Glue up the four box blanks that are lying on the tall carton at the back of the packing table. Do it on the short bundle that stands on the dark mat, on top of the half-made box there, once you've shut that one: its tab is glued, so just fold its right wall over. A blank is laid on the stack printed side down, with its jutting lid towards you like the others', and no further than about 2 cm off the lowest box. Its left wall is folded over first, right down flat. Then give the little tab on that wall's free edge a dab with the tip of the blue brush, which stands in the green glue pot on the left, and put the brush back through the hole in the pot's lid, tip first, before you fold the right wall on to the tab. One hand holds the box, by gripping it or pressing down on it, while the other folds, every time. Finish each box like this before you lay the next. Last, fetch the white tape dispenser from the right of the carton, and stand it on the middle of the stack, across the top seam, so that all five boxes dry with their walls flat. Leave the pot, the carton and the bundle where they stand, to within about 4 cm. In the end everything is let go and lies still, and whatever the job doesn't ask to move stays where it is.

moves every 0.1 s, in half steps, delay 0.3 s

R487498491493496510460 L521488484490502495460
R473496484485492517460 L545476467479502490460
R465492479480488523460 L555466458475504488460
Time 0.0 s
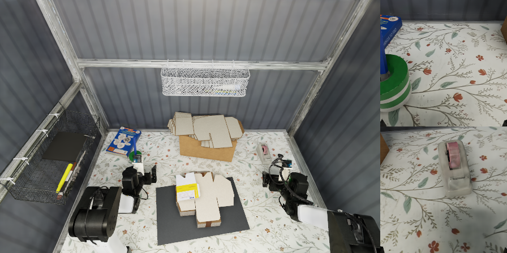C545 R600701371500547588600508496093 L445704383509538592600495492093

R457482481480484527460 L557464454469502486460
R453482479478484530460 L554478452461498487460
R454492475476484530476 L550492451459496487475
R450494470474484532494 L552494448457496487493
R446494468471482534500 L552498446455496487500
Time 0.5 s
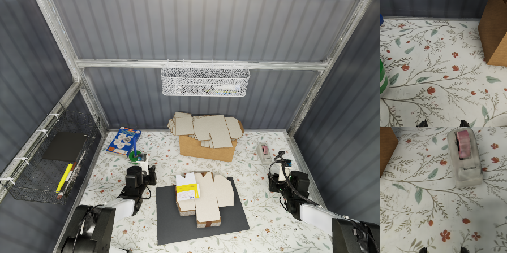C545 R595700369491555583598517500007 L456697377517546587598487487007

R450490470476484532500 L550494449459496489500
R448486472476482532500 L556492450461496489500
R446486470475482534500 L558492448461494489500
R448484472476484532500 L554492452463494489500
R446484472476484532500 L555492454463494489500
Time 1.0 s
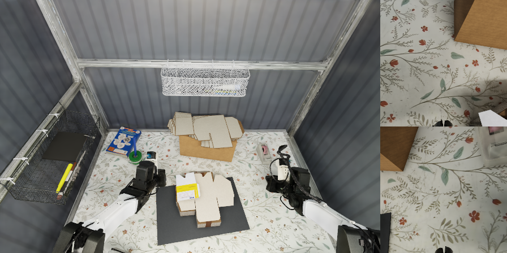C545 R588700364475564573594534503000 L470694368524563573597477488000

R444486470473482534500 L557496454463494489500
R446488472474484532500 L559500456463496489500
R442490472473482534500 L561504454463496489500
R440496470469482536500 L566502453461496487500
R442496472471482534500 L565500455463498487500
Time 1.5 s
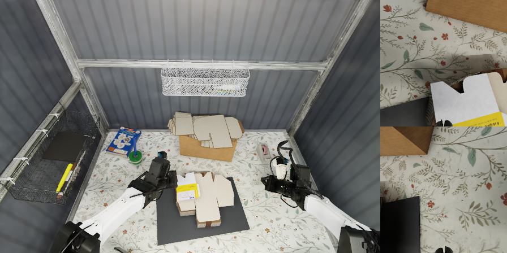C545 R581698361459567562587549505000 L484691360531575559594467492000

R434492471469480538500 L542498469473498490500
R426488469467478542500 L517500481482496495500
R424488468465476544500 L503500488490496499500
R430488467467478540500 L500496494494498500500
R440486470471482536500 L500494498
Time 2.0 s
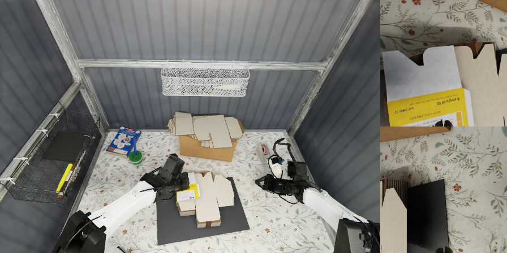C545 R573698358442567547577564503000 L495692354536582545592461499000

R454486473478486528500 L502492498
R460484477480488525500 L502494500
R463484481482488523500
R463486483484488523500
R465486483484490521500
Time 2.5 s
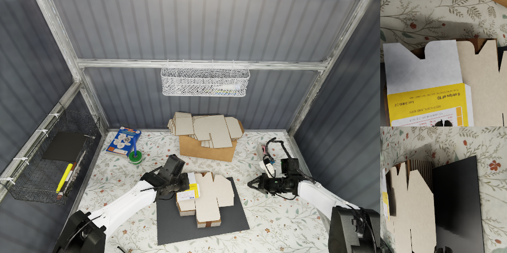C545 R565698355429562533565576498000 L495691353535583544592460501000

R465486481482490521500
R465484483484490521500
R469486486487490519500
R477488486489492515500
R481488487491494513500
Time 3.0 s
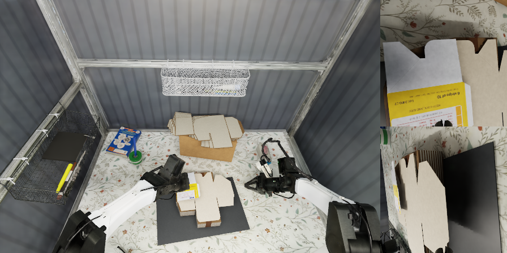C545 R561697354423558526559580496000 L495692353535583543592461501000

R485486489493494512500
R485486491493496510500
R485488491493496510500
R487488491493496510500
R488490493495496508500
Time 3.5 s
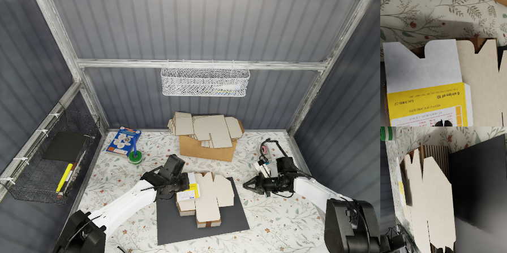C545 R560697353421556523557582495000 L495692353535583543592461501000

R492494495496496506500
R494498496
R498500496
hold
hold
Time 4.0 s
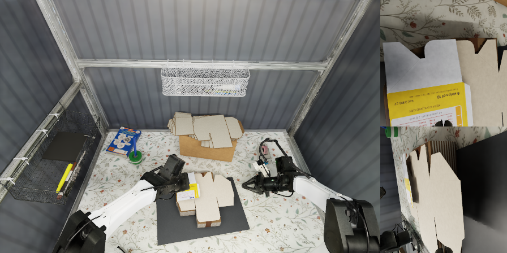C545 R558696352418554520553584493000 L495692353535583543592461501000

hold
hold
hold
R500524502 L504528502
R498548504502496498500 L508558505
R498564502502494498500 L508578503
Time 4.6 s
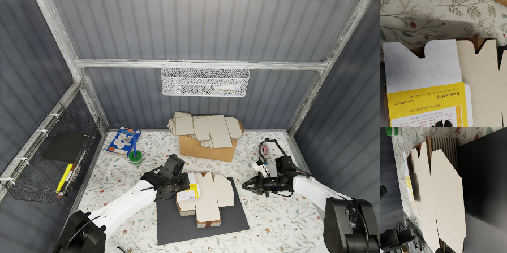C545 R558696352418553520553584493000 L495692353535583543592461501000

R496582498500492498500 L501582492
R496580496502490500500 L499560490
R494568498504492500500 L498536494
R486554497504492500500 L495536492
R480540497506494500500 L491540485
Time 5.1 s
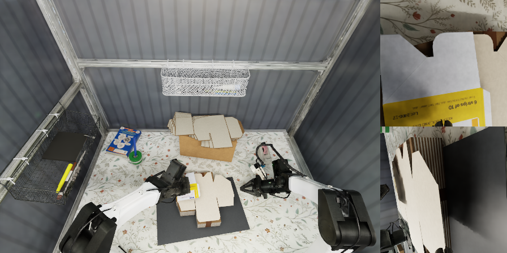C545 R558707352418554516554584494000 L495703353535584542592461502000

R478530496506494500500 L487542483
R478524492 L491530487
R478516492 L493524489
R478514492 L491524485
R486512493 L489524485496498504500
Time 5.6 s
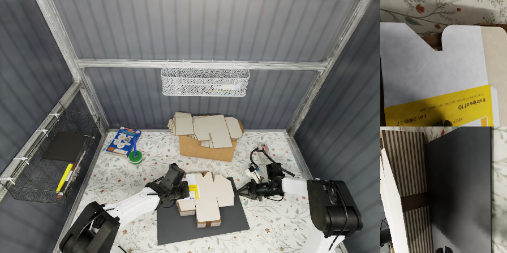C545 R554714353417554514554584499000 L495707352537582544591459501000

R488512495496504500500 L489524485496498504500
R488512493494506500500 L489524485496498506500
R485512491494504500500 L489524485496500506500
R485512491494504498500 L489524483494500506500
R492510495496504498500 L489524483494500506500
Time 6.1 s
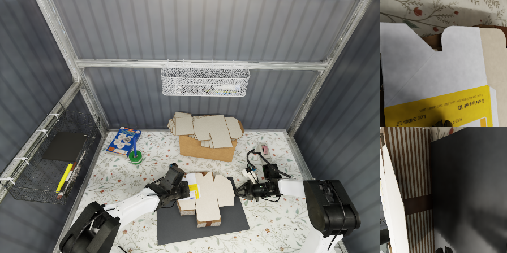C545 R551714352416553514553585501000 L495707353537581545591458500000

R498512496496504496500 L489524483494500506500
R502512496496506496500 L489524483493500508500
R504512494496506496500 L489524483493500508500
R504514494496504496500 L487524483493500508500
R504512494496504496500 L489524483493500508500
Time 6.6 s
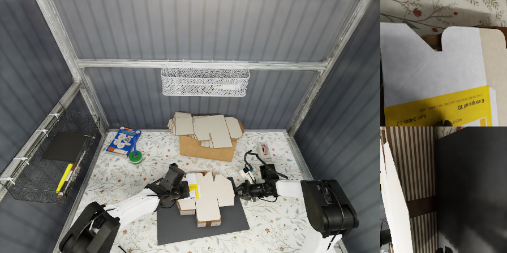C545 R548714352416552513553585500000 L495707353538581546591458500000

R504510496 L489522483494500506500
R502508498 L487524483493500508500
L487524483494500506500
L487522483491500507500
L489524483491500507500
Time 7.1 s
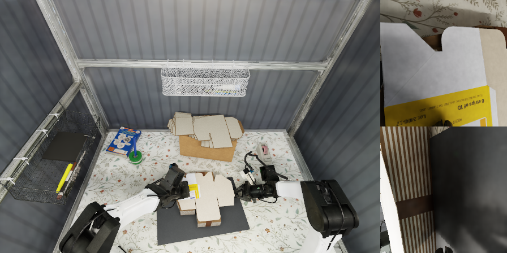C545 R549716351417553514554584497000 L495707353537580546591458500000

L487524483491500507500
L487524483491500507500
R484492499 L487522483491500507500
R470488498500502500500 L489522483491500507500
R470464498 L487524483491500507500
R480440503 L487524483491500507500
